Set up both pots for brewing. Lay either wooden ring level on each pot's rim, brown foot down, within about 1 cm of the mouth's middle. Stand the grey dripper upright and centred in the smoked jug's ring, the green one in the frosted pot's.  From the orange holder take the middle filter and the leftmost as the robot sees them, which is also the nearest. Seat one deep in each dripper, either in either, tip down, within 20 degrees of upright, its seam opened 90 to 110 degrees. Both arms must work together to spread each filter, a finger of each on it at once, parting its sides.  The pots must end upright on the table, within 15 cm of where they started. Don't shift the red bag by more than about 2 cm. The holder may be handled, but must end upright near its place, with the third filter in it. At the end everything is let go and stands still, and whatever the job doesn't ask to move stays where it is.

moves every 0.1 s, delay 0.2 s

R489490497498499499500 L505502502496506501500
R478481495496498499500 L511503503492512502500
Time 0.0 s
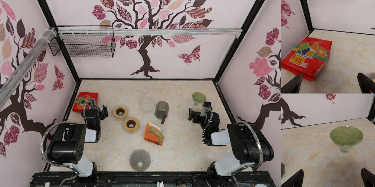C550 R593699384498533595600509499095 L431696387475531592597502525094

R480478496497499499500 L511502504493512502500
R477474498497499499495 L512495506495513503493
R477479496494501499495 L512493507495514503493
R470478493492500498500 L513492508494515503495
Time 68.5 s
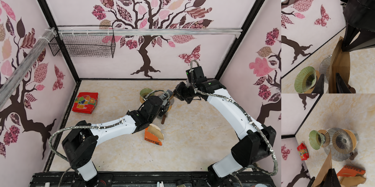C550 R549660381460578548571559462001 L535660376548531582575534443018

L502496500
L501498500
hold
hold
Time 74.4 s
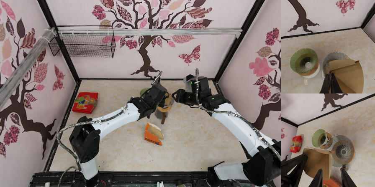C550 R550658379457563564586549509032 L529660384530551580595490471000

R507497486496499499500 L511485498503503493500
R512490480496499499500 L508488498502502495500
R516482476 L505490498502501496500
R525480474500498501500 L501492499
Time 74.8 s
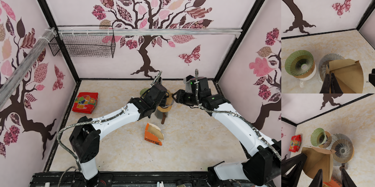C550 R550659378458565563587549507032 L531659384535549580594486468000

R533486472501496500500 L499494500
R527495476500496499500 L498495500
R510512474502488497506 L498496499
R494527471504482496506 L498496500
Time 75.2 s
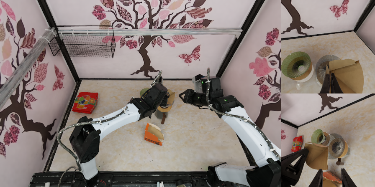C550 R560652373459563566586550506032 L533658384537547580593484467000

R484534471507477495509 L499498504496500499500
R479526475512476496506 L500501509491500499500
R475518481517475497509 L501504513487500498500
R472517481518474497506 L501511516484500499500
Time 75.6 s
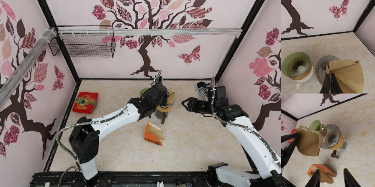C550 R561660365453563562587547518041 L533656383538547580592482466000

R472519481518474497509 L501528516481500502500
R472520481519474498506 L501537514478501504500
R472523481519475498508 L501538512478502504500
R472524480519475498505 L500535511479502503500
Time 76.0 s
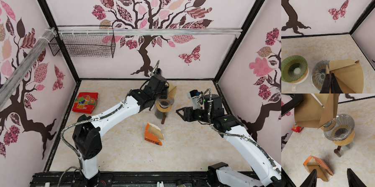C550 R554668359442557558582540542052 L534651388541551575591473469000

R472526481519475498508 L499535510479501502500
R474527481519475498505 L499535510479501502500
R480517486516481499500 L499533506483501503500
R480520486515481500505 L497534505483501503500
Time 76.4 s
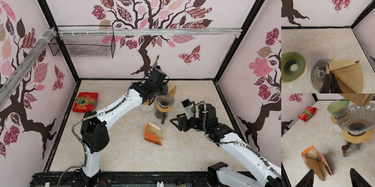C550 R548678353432552552571530563062 L535655393543562566590467472000

R479524485515480500505 L496534505482501503500
R481525485512483499500 L497530506485501502500
R482525484512483499506 L495532507485500503500
R482518486513483500506 L495534504485501503500
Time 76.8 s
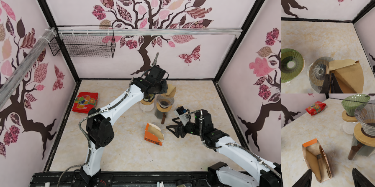C550 R543687350425548546561520577068 L535658395545568558589463475000

R484520486512484500500 L497531505486501503500
R487517486510486500500 L496530503487500503500
R488512487509488501505 L496527501489500503500
R489509488508489501505 L496524500491500503500
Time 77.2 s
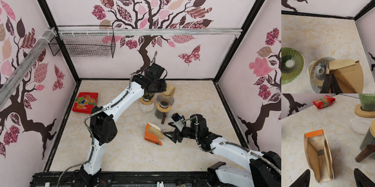C550 R539695347421546540551512585073 L535661397545572552589460478000

R490510488507490501500 L496521500493500504500
R493511488505491500500 L496520502494500504500
R494511487504491500500 L496521503494499504500
R494511487503491500500 L496520502495500503500
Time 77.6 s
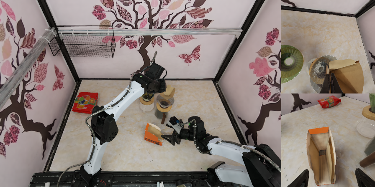C550 R536697346418544538545506589078 L535663396546574549589459479000

R493512486503492500500 L496514500496500503500
R494512486502492500500 L498505499
R496509487502493500500
R497506490501495500500
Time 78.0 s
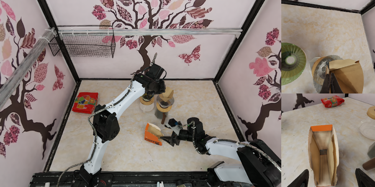C550 R535700345417543536541502591078 L534668397543578546590461482000

R498505490500495500500 L502499501
R499506489499496500500 L502498501
R499507489498496499500
R499507489498496499500
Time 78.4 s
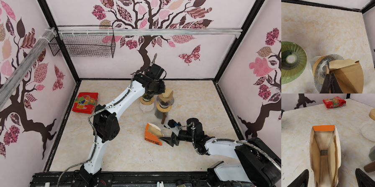C550 R534700345416541536539500592078 L533668397543578546590461482000

R499507490498496499500
R500506492498497500500
R500504495
R500502498
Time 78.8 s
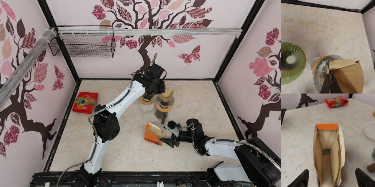C550 R534701343415542533537500593078 L534668397543578546590461482000

hold
hold
hold
R491505504 L499510500
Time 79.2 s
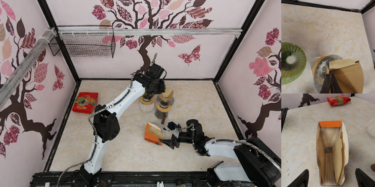C550 R534702342415542531535502594078 L534668397543578546590461481000

R482510507501502500500 L498519501
R475512511 L497525501
R474505518503504501500 L498519501
R481493522505506503495 L500504503504499496500
R489490520504506503495 L501495504505499495500
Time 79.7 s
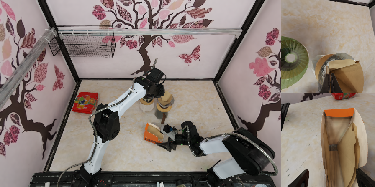C550 R529708340415546526531504595078 L533677396540581542592464483000

R496489515504506503494 L499494503505499496500
R498491513503505502494 L498498501504499497500
R499491515497505503494 L497498500503499497511
R501492517490504505494 L497497500502499498511
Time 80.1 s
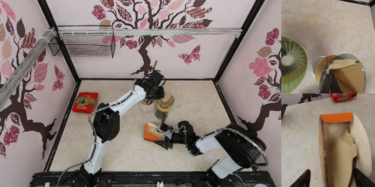C550 R526708342415544529533502594071 L534681397542580543591462482000

R502492518485504507494 L494491498501499499508
R505497515480502507494 L492482498
R503500507482500505494 L488474497
R501501502486499503494 L485466496
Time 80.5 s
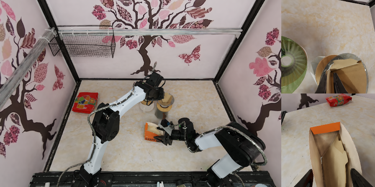C550 R526705347414541529536509593062 L534682397542580544591462481010

R499501495494499500494 L483458491507502501500
R499502493501499498494 L482451486513505502500
R499503493507500496495 L484451481519508504500
R500503491512501495500 L487458479522510506500
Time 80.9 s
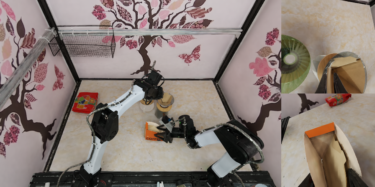C550 R526705349412541525535519592053 L532679396542580543591463480010

R500502493514501495500 L493465482525512507500
R500497498515502496500 L498469483526513508500
R501494503513503497500 L498470484527513508500
R501494504511503498500 L497466486528512507500
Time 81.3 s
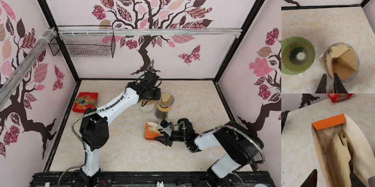C550 R525708344414544526534512593050 L527670389542575551590474465010

R502494504508502499528 L496462486529512506500
R502495504505502499528 L497460486529512506500
R512491499504501500516 L497462486529513506500
R522487495503501500500 L497464485529513506500
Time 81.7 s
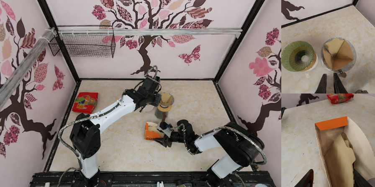C550 R525707345415543530535504594070 L526666383543568560585491448010

R530487491499501500495 L496467485529512506500
R533493488493500500495 L497467484529512506500
R524507486484498501494 L498467484529512505500
R515520485477496502494 L497467484529513505500
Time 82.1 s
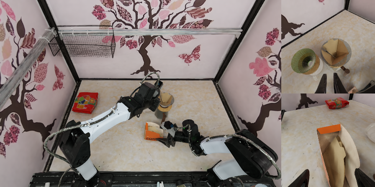C550 R530701345415539535538499593075 L525661377547558567576512436010

R508527485472495503494 L497469483529513505500
R505525487470496504494 L497470483528512505500
R502513491478497504494 L499473488522509502500
R500506494481497506494 L499474489521508501500
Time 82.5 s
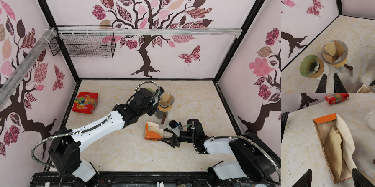C550 R536705342414543527537516592066 L524658371553547571564533430010

R499504496482498506494 L498477489520507500500
R501507496481498505494 L498480486518508500500
R500504497486498504494 L499479489515506499500
R500503497487498504494 L499478490514505498505
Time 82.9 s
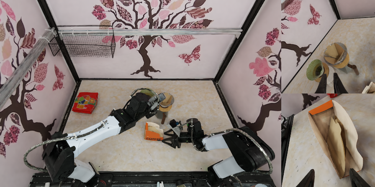C550 R536709341412544519535532588058 L524656368557539572555548431010

R501504496486498504494 L499481489514506498505
R502506496484499504494 L498484487514506498500
R502506496484499504494 L499483487514507498500
R501504496486499504494 L500481488513506497500
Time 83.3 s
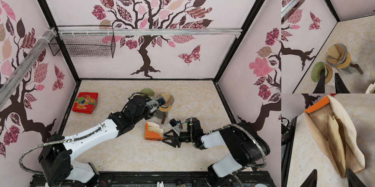C550 R536710341411543514534541585049 L523655366559534573549557434015

R500502497489499503494 L501481491510505496500
R500500497492499503494 L501483492507503495500
R501499497493499502494 L501485494506502495500
R501500497494499502494 L500486494505502494500
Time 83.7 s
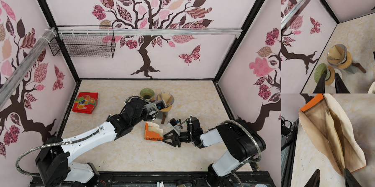C550 R537712341410542511533549581040 L523654364561531573544563436015

R501500498494499502494 L499486494504502494500
R500501498495499501494 L499487494504501494500
R500501498496499501494 L499487495503501495500
R500501498498500500494 L500490497502501496500
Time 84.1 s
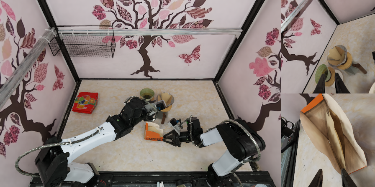C550 R537711341409541510532552580031 L523653364563529573544564437015

R501501499499500500494 L501496499
R501501499500500500494
R501500499500500500494 L500503500
R500500500500500500494 L500503500
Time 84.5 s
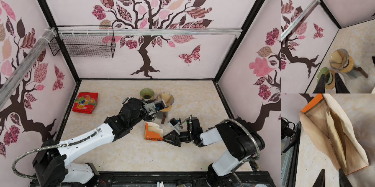C550 R537711340409541508531554578023 L523649363564524573546564439015

L500502500
L500502501
L500502501
L500502501
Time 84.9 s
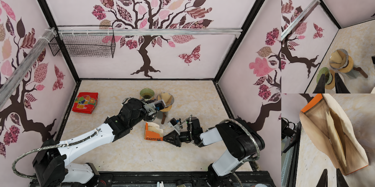C550 R537711340409541508531554578016 L523650362565524573546564438015

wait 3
R507497499 L499503494506503503500
R513494499 L498504488513507506500
R514492503503494499500 L497504482518510509500
R511491507506486500500 L498495478523513508500
R505493511508479500500 L500487478526514507500
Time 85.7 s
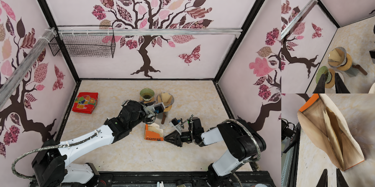C550 R540712341409541508532556577016 L522654361566525571541568439015

R504500507506475499500 L500486477527515507500
R499507498503477498500 L501488477527515508500
R494508493501480499500 L501490477527515508500
R495506486499487500500 L501490477527515508500
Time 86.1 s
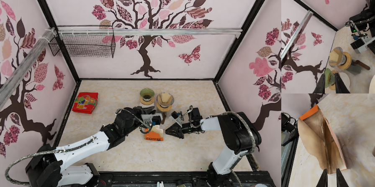C550 R541709350409542498520547586016 L520655354573517566527582449015

R498502486498492501500 L500491477527515508500
R498499486498495501500 L500490484521511505500
R497498489498496501500 L500491485519510505500
R497498491498497501500 L499492487518509504500
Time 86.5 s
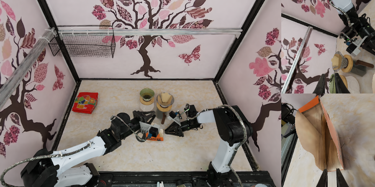C550 R541711350411544489511545588016 L520656347581511557513593465015

R497498492498497501500 L498495487517508505500
R498498494499498501500 L498495490513506503500
R499499497 L498495492512505503500
R499499499 L498496492512505503500
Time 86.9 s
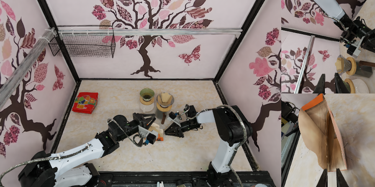C550 R540711349411543487509546589016 L520655343586507551505597478015

L497497491513506503500
L497498490513506504500
L497497492511505503500
L498496495508503502500
